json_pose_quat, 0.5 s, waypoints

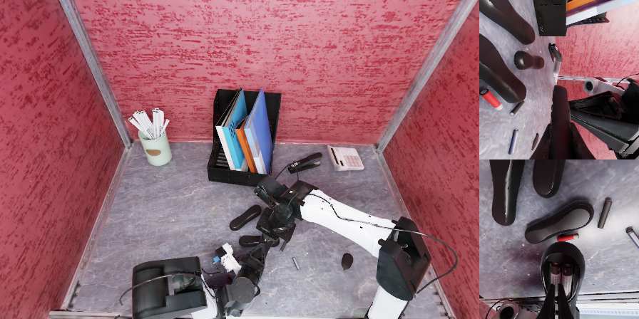R 241 -20 122, -2 23 -97, -47 -86 -19, 3. L 205 3 111, 88 -46 -13, 12 -6 99, 20. Camera -111 81 910, 65 -1 -76, -1 -100 1
{"right": {"position": [0.241, -0.020, 0.122], "rotation": [0.108, -0.964, 0.242, 0.035], "gripper": 0.003}, "left": {"position": [0.205, 0.003, 0.111], "rotation": [0.566, 0.643, 0.389, 0.338], "gripper": 0.020}}

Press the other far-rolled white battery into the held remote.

{"right": {"position": [0.238, -0.068, 0.166], "rotation": [0.008, -0.969, 0.240, 0.053]}, "left": {"position": [0.205, 0.003, 0.109], "rotation": [0.565, 0.643, 0.387, 0.341], "gripper": 0.000}}
